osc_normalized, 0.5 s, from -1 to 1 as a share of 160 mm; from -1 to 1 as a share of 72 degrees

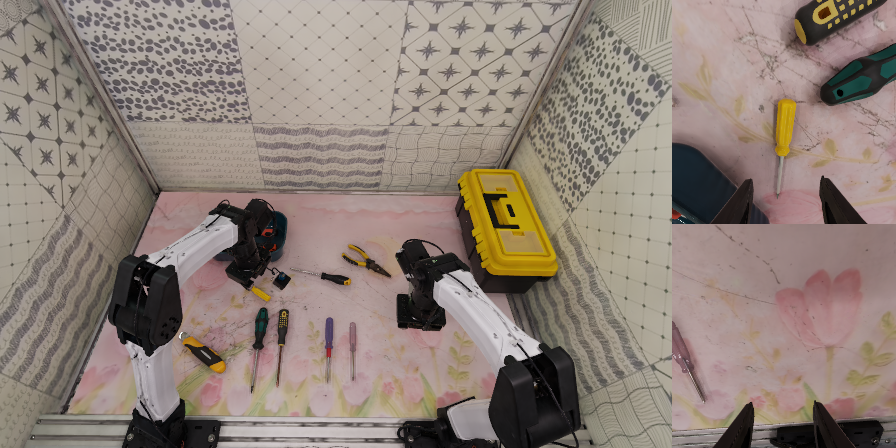R 214 -234 113, 0 -2 -100, -9 -100 2, 44. L 349 167 83, -1 0 -100, -88 48 1, 49. Camera -119 -42 902, 63 -1 -78, 0 -100 1

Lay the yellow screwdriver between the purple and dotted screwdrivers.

[0.001, -0.262, -0.003, 0.006, 0.001, 0.002, 0.03, -0.005, 0.003, -0.001, -0.001, 0.000, 0.002, -0.06]
